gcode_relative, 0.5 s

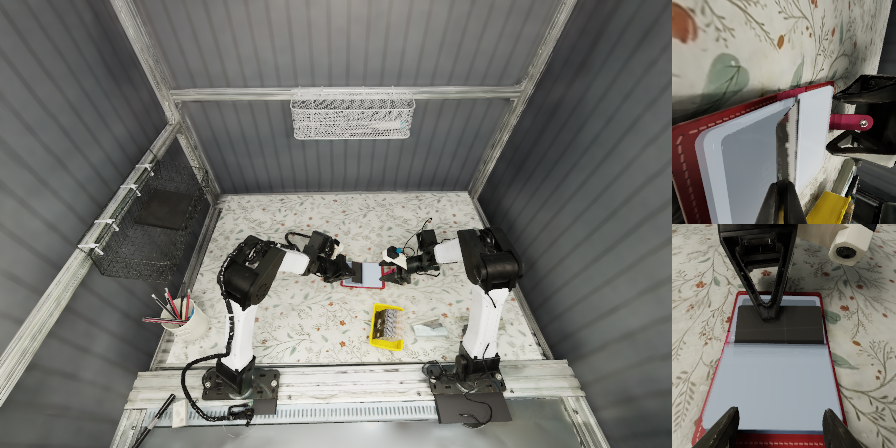R 340 -125 22, 8 88 -47, 100 -8 1, 53. L 332 -16 23, 6 -79 -60, -3 -61 79, 6. Camera -148 42 876, 64 -1 -77, -2 -100 -1

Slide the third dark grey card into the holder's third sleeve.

T1 G91 G1 X0.0 Y0.0 Z0.0 A0.0 B0.0 C0.0 S52.4
T2 G91 G1 X-1.4 Y-0.8 Z0.7 A-11.9 B1.0 C-0.3 S5.9
